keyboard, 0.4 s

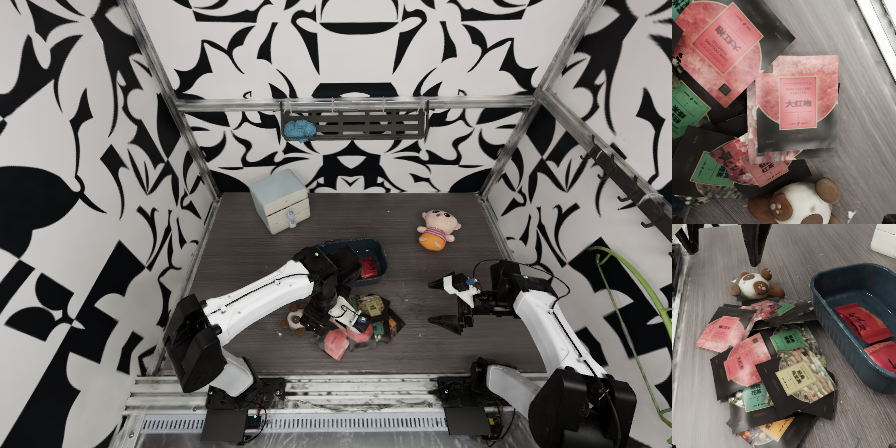R 251 698 302, -90 40 19, 20 0 98, 88. L -17 734 280, 10 99 -5, -54 1 -84, 86. Camera 883, 0 78 63, 100 0 0

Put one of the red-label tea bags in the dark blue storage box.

-
